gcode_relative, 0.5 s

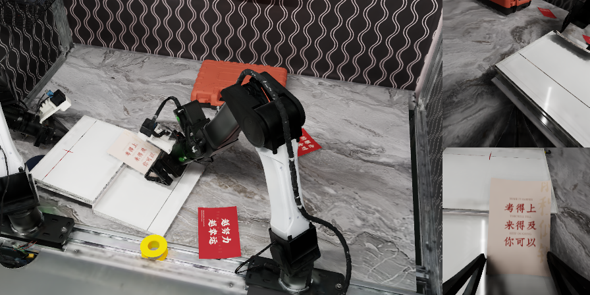R 243 77 37, 11 74 -66, 99 -12 4, 93. L 293 344 24, 33 -75 -57, -84 -51 20, 0. Camera -569 -286 938, 70 17 -70, 23 -97 0

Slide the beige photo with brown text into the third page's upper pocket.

T1 G91 G1 X0.1 Y-0.3 Z-1.0 A-0.1 B0.3 C-0.2 S93.6
